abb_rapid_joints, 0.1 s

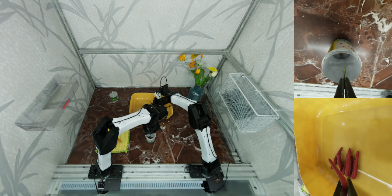R joints 26 134 106 -33 -30 32, 458 11 67, 16 64 -75, 9 -77 -63, 7. L joints -52 106 86 -68 -1 -64, 209 26 117, 2 -2 -100, 19 -98 3, 2. Camera -128 59 868, 64 -1 -76, 0 -100 0
T_ROB_R: MoveAbsJ [26.1,134.2,105.9,-32.8,-29.9,31.9], vmax, fine, tool0;
T_ROB_R: g_MoveTo 7.2;
T_ROB_L: MoveAbsJ [-52.2,105.5,86.2,-67.9,-1.4,-64.0], vmax, fine, tool0;
T_ROB_L: g_MoveTo 1.5;

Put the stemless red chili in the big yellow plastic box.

T_ROB_R: MoveAbsJ [27.3,135.5,104.4,-33.3,-25.8,30.3], vmax, fine, tool0;
T_ROB_R: g_MoveTo 4.1;
T_ROB_L: MoveAbsJ [-52.4,106.6,86.3,-68.9,-1.1,-63.9], vmax, fine, tool0;
T_ROB_L: g_MoveTo 0.0;
